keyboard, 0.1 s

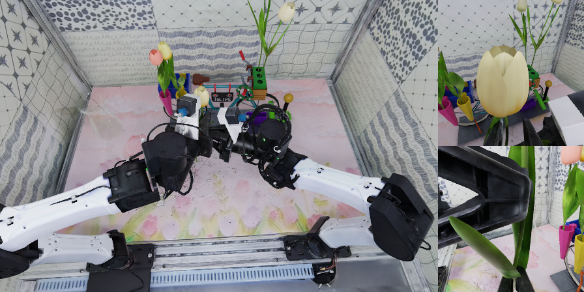R -47 552 371, -96 -4 29, 29 8 95, 2. L -42 473 365, 31 13 94, 95 -1 -31, 18. Camera 858, -1 86 51, 100 1 0

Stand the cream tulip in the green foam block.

R> x1 L> a1 r1 s4
